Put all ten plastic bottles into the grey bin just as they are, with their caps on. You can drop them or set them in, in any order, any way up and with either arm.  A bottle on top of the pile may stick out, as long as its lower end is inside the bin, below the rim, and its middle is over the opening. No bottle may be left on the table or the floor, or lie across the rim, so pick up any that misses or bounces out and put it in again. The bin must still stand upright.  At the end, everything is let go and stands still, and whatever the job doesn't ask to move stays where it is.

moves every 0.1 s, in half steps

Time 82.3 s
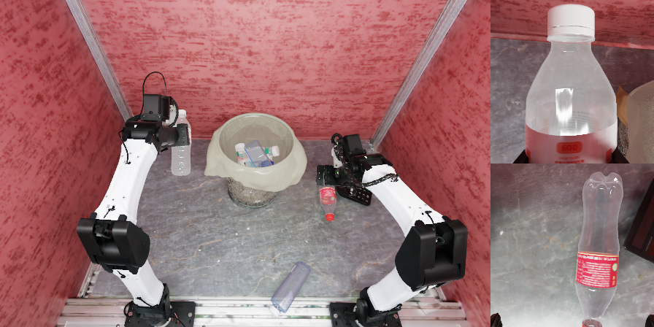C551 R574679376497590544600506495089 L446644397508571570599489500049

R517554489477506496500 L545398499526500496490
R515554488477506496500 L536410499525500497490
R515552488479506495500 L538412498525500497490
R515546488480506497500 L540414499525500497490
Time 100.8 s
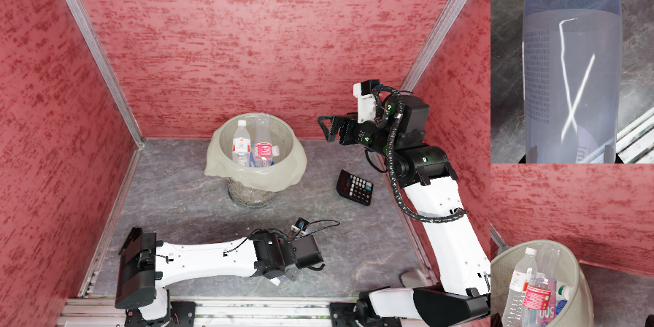C551 R557607376460531586591519536089 L529681312531587537581497441043

R510540494488492498500 L483394567525498482490
R506540498488494498500 L488412552522498485490
R504538500488494498500 L486412553522498485490
R506540500487494499500 L487410555522498485490
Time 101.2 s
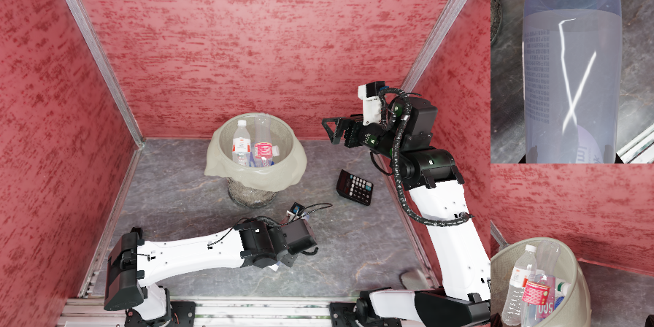C551 R559607375459531586591519537089 L528671319535582544582496442043

R513542499487494499500 L485398564523496482490
R508540499487494499500 L487404555521496483490
R506540498487494499500 L488402552523498482490
R504538499487494499500 L486402553523498482490
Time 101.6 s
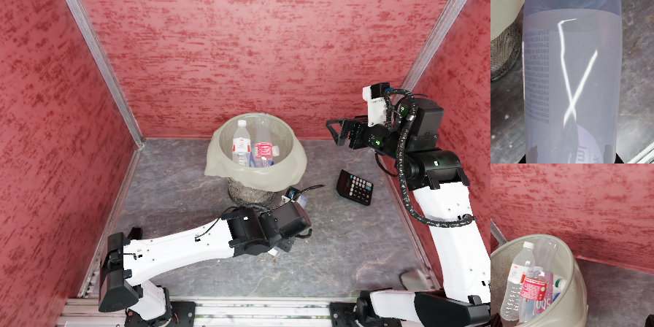C551 R561608374459532585591519537089 L526661326539577551583495444043

R508538499488494498500 L485394560524496480490
R506538500489494500500 L488402552522498480490
R506536500489494500500 L490396551523498478490
R504538499489494500500 L491394553525498477490
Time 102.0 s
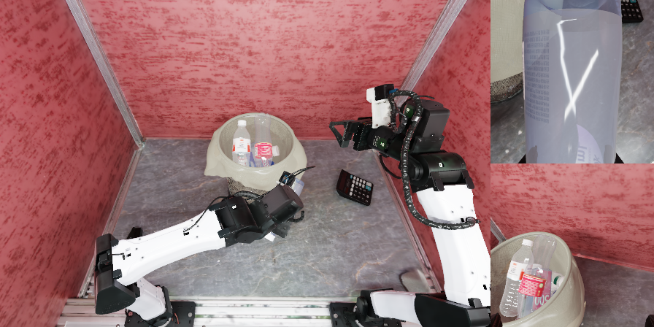C551 R563608373459533585591519537089 L524652333542571556584494445043

R504538500487494501500 L489384560527496476490
R503538501487496501500 L494396550523498478490
R503538503487496501500 L491390549525498477490
R505536502489496500500 L490390551525498475490
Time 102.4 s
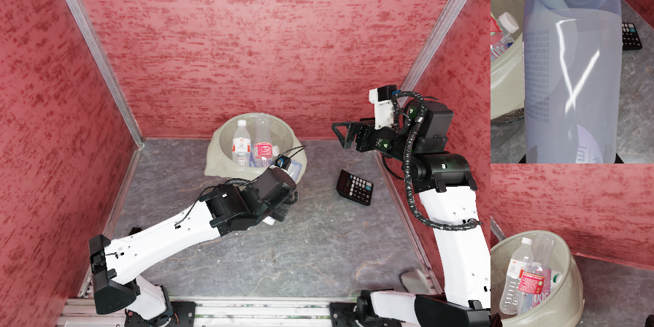C551 R565608372459533585591519537089 L522643341544564563585493447043

R506536500489494500500 L488380556526496474490
R503538501489494500500 L491392547525498475490
R501538502487494501500 L494392543525500475490
R501540504487494501500 L491398549525500477490
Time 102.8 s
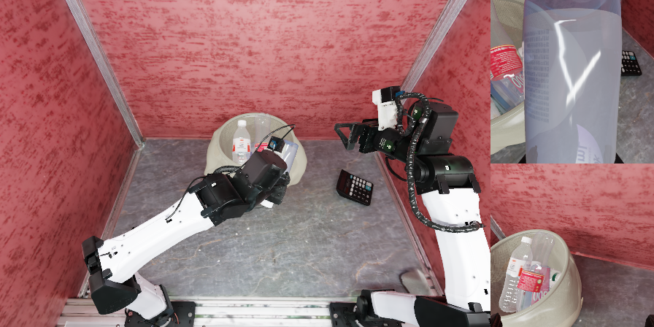C551 R566608371458533585591519538089 L520632348546556569586491449043

R505538502487496501500 L488386556526498474490
R503538503487496501500 L493396548525498477490
R501536502487496501500 L496402549524500480490
R501538504487494501500 L495410553525500482490
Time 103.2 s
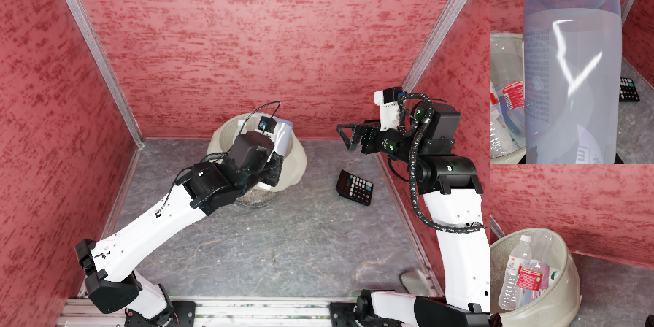C551 R567608370458533585591519537089 L517620356549546574586488451043

R503538503487494501500 L490408566525498482490
R501536504489496500500 L491418553523498482490
R499536503489496500500 L492418555525498482490
R499534503489496500500 L488420561525498482490
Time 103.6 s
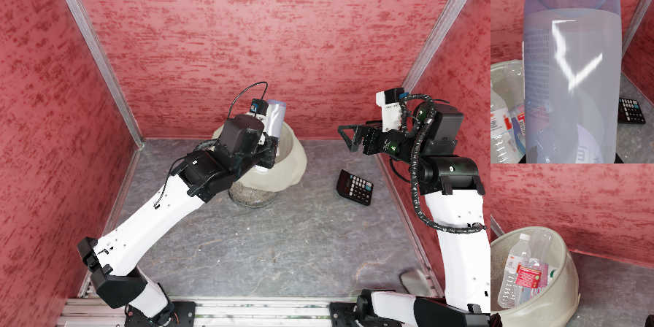C551 R568609370458534584591519538089 L514613364547538579588486454043

R501534504489496500500 L482416574527496481490
R502536506487496501500 L486424562526498483490
R500536506487496501500 L486436562526500483490
R500534504488494503500 L483444567525500486490
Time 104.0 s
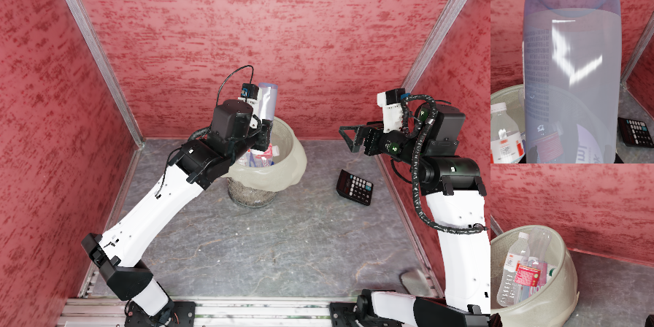C551 R569609369458534584591518537089 L510608375546531584589485457043

R500532504490494502500 L476450585526498485490
R500532506490496502500 L484456569523498487490
R498532505490496502500 L486470562522500489490
R498532505490496502500 L486484557522502489490
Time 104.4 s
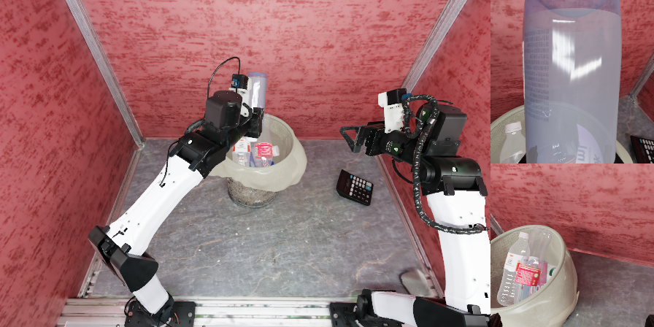C551 R569609369458534584591519538089 L505608386543525587590483460043

R500534504490496502500 L482498563520500490490
R500534506488496503500 L482504559517500493490
R500530506490496502500 L489500547519502493490
R498524505492496501500 L492496535519504493490
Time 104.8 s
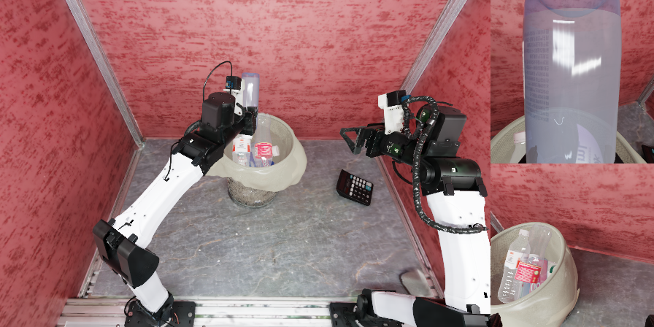C551 R570610369457535583590520538089 L502614394541524588591483462043

R498522507492496501500 L492496529519502493490
R498522507492496501500 L491488525519502493490
R498522507494498500500 L493480520519502495490
R499520509494498500500 L493474516519502495490
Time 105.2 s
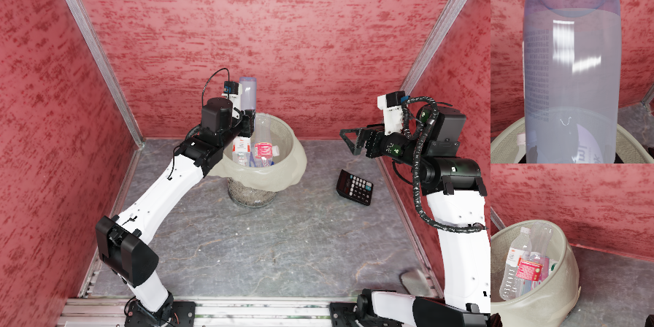C551 R569611369456536582590520539089 L500618397541522588591482462043

R498516507 L493474514519502495490
R500508506 L492478512517502495490
L492480512517500495490
L491478510517500495490
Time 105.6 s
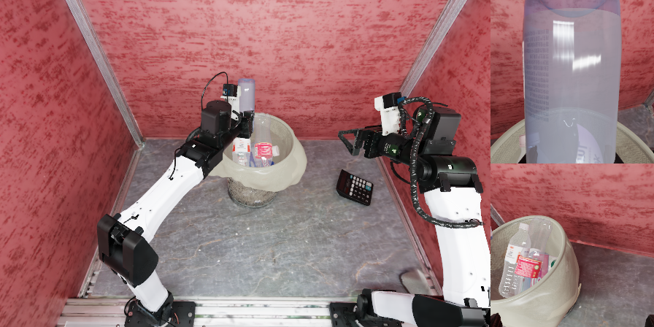C551 R569613370456538581590521539089 L500621399541521589591482463043

L492472507517502495490
L491466506516502496490
L493460503516502496490
L496460501516502496490
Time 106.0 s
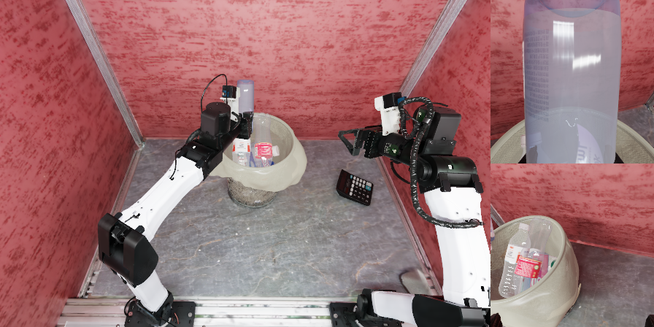C551 R569613370456538581590521539089 L499622400540521589591482463043

L496460500516502496490
L496460500516502496490
L496464500514502497490
L497472497510502498490
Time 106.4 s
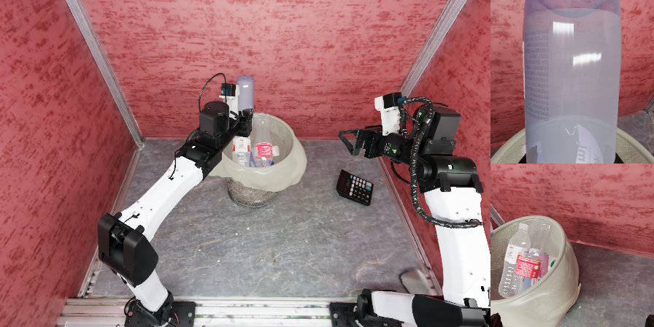C551 R569613370456538581590521539089 L499619400541516590591483461043

L497482497506500498490
L498488494
L498490494
L498494494
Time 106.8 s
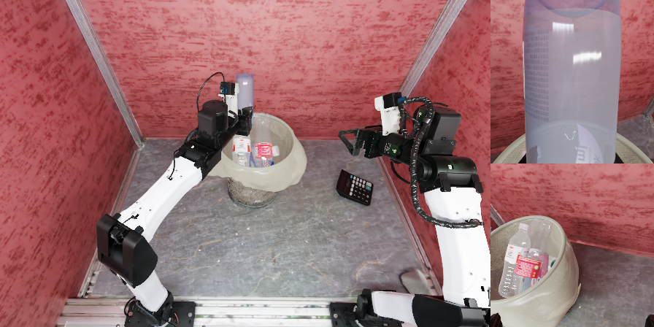C551 R569613370456538581590521539089 L499617400542514590590483461043

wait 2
L501506502
L501506502
L501506502
L501506502
L501506502
L501506502
L500506500
L501506502
L501506502
L500506500
L500506500
L501504502
L501504502
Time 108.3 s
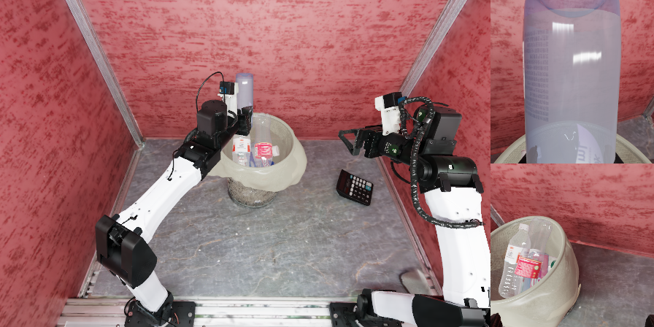C551 R569613370456538581590521539089 L499617400542513590590483461043

L500504500
hold
hold
hold
L500502500500500500540
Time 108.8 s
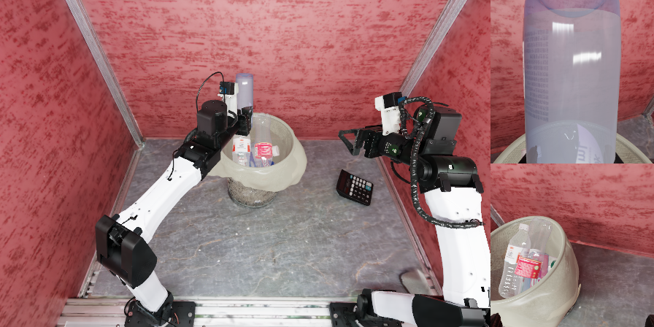C551 R569613370456538581590521539089 L499617400542514590590483461046

L501502502500500500540
L501502502500500500540
L502500499500500500510
L502502499500500500505
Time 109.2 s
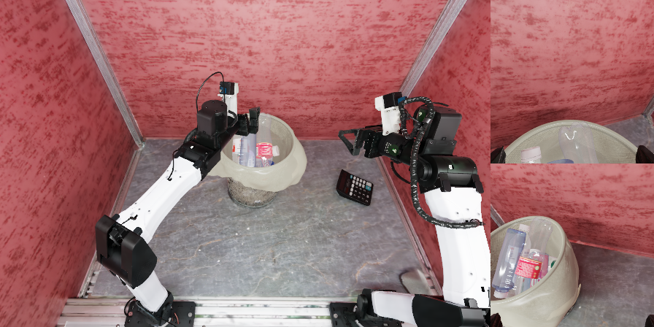C551 R569613370456538581590521539089 L499617400542514590590483461089

L501500502
L501500502
L500500500
L496494489501502502500
L490488476
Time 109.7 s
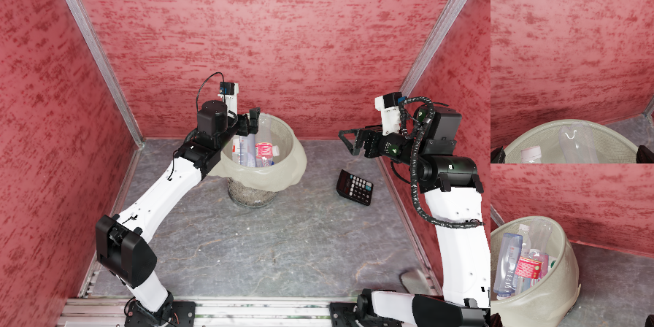C551 R569613370456538581590521539089 L499618400541514590590483461089

L481480452497504508500
L474468429494506513500
L465466413493508516500
L464478404490512519500
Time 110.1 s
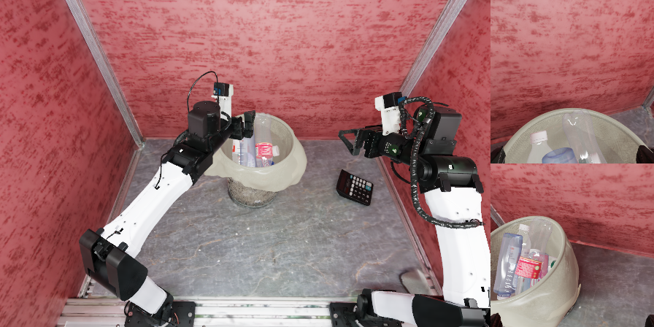C551 R569613370456538581590521539089 L494613391542518589591485461089

L470498409487514522500
L473518410482514526500
L475530409481514527500
L474534407481516527500
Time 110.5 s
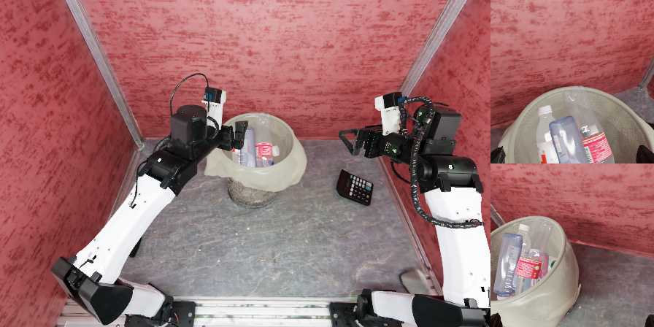C551 R569613370456538581590521539089 L489612378544526586590491457089

L481528424483514522500
L482522432487512520500
L485522441488512518500
L486518443490512517500
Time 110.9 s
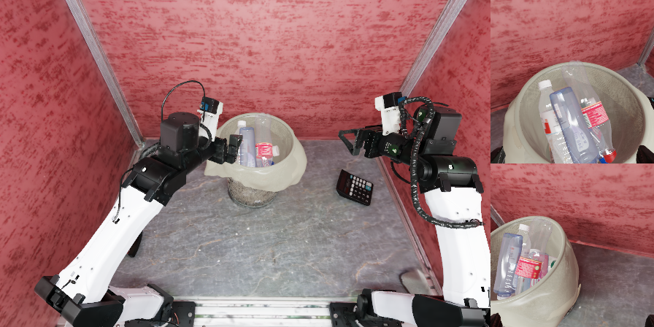C551 R569613370456538581590521539089 L486614368545535582589495454089

L486512448491512514500
L488508453494510511500
L495506465495508509500
L496502469497508508500
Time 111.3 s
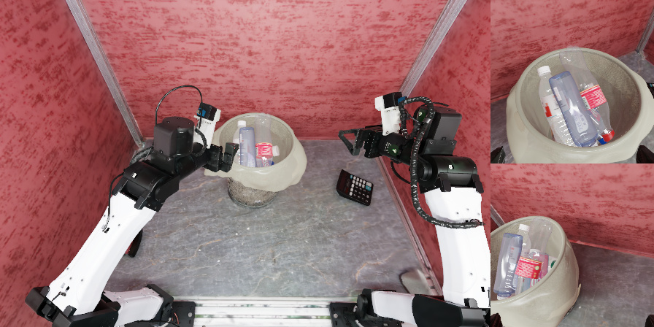C551 R569613370456538581590521539089 L484616363545540580588497452089

L497502471498508507500
L495498472498508507500
L495494470500506506500
L495496470498508505500
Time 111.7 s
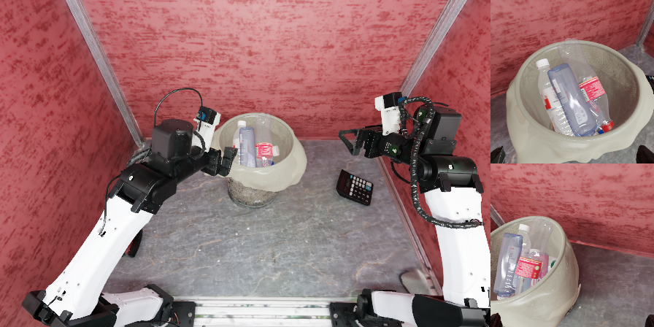C551 R569613370456538581590521539089 L483617361545543578587498451089

L495494472500506504500
L496494478500506504500
L498490484
L499490487
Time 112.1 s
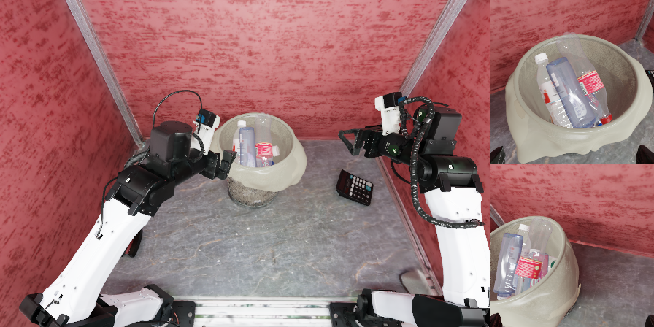C551 R569613370456538581590521539089 L482618359545545577587499450089

L500488489
L500486489
L501486491504504500500
L501486491
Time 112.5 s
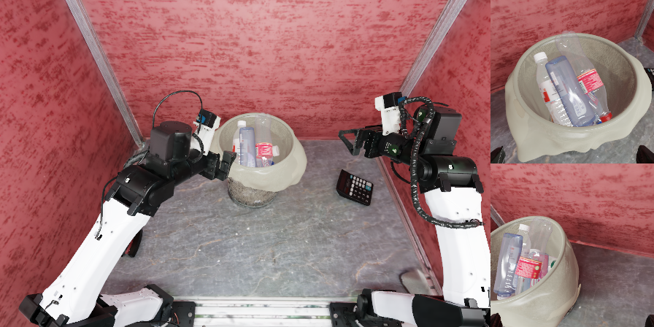C551 R569613370456538581590521539089 L482618358545545577586499449089

L500488494
L500490496
L501494497
hold
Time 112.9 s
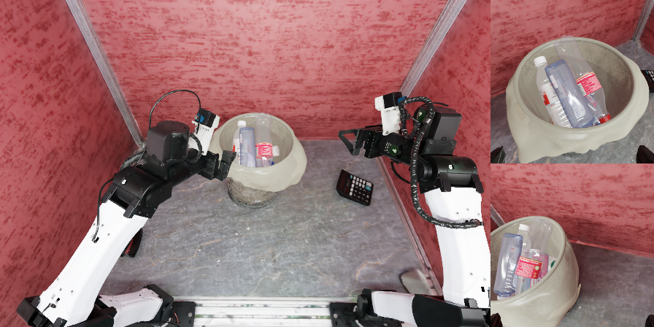C551 R569613370456538581590521539089 L482616358546543577586500448089

hold
hold
hold
hold
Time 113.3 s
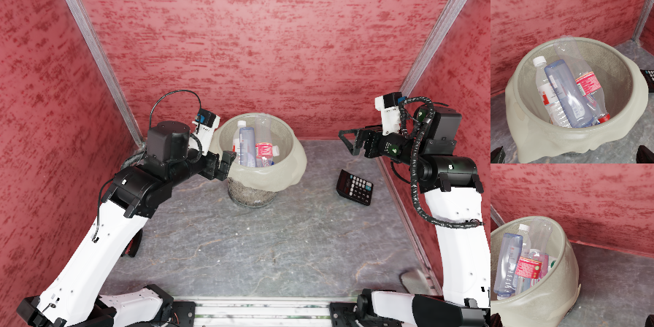C551 R569613370456538581590521539089 L482616357547543577586500448089

hold
hold
hold
hold
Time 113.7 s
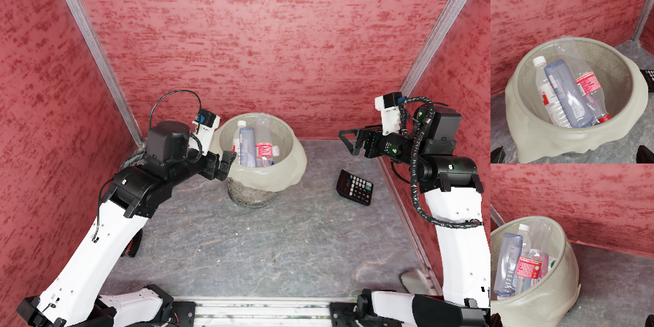C551 R569613370456538581590521539089 L482616357547543577586500448089

hold
hold
hold
hold
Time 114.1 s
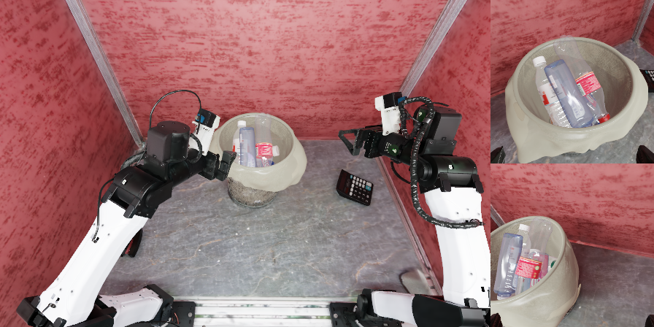C551 R569613370456538581590521539089 L482616357547543577586500448089

done
